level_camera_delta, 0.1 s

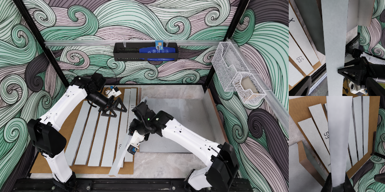R -70 688 333, -56 82 13, -77 -57 27, 15. L -132 630 421, 72 67 -19, 64 -74 -18, 92. Camera 895, -1 76 65, 100 1 0

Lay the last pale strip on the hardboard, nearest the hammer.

R485472510509496511485 L500500500500500500501
